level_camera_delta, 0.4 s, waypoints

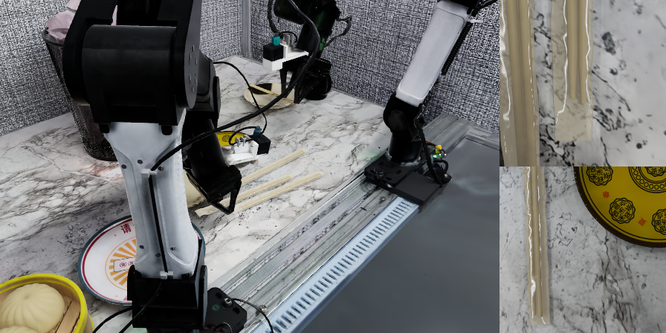R 92 384 837, -33 91 -26, -62 0 78, 34. L -48 476 581, 21 97 16, 55 1 -83, 34. Camera 516, 0 57 82, 100 0 0

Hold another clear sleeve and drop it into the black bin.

R501500500500500500501 L502526496497500500499
